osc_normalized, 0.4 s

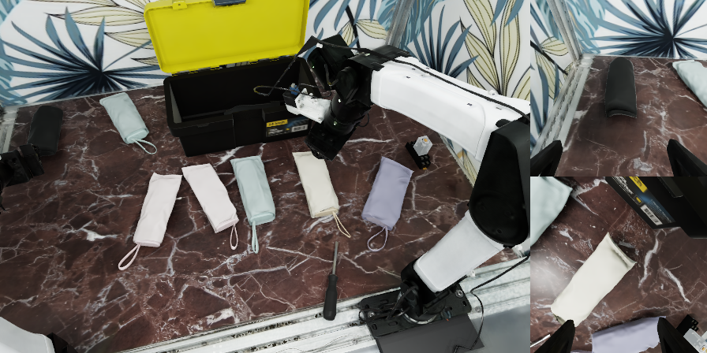R 327 -222 148, 28 1 -96, 64 -75 18, 73. L 462 428 120, 87 5 -49, 6 -100 1, 93. Camera -104 8 722, 54 -12 -83, -23 -97 0

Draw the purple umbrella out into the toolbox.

[-0.180, -0.092, -0.080, 0.066, 0.038, -0.434, -0.56, 0.000, 0.000, 0.000, 0.000, 0.000, 0.000, -1.00]
